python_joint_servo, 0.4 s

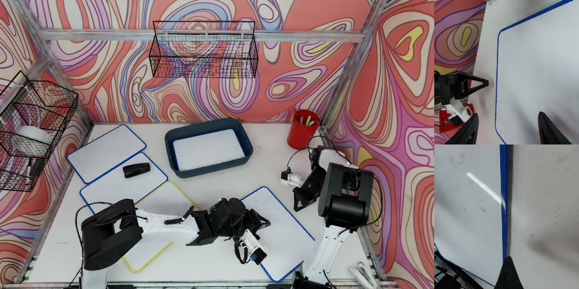R joints -16 114 77 -74 -13 -52, 276 -343 37, -26 31 -91, 50 -77 -40, 0. L joints -68 113 65 15 10 81, 179 -196 82, 16 -82 -55, -36 46 -81, 63. Camera -140 -53 883, 65 0 -76, 0 -100 0
right.servo_j([-0.274, 1.983, 1.348, -1.292, -0.227, -0.914])
right.gripper.move(0.000)
left.servo_j([-1.183, 1.973, 1.138, 0.258, 0.171, 1.421])
left.gripper.move(0.063)

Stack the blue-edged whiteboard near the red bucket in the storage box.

right.servo_j([-0.264, 1.943, 1.295, -1.207, -0.215, -0.878])
left.servo_j([-1.222, 2.115, 1.515, -0.382, 0.049, 1.335])
left.gripper.move(0.064)
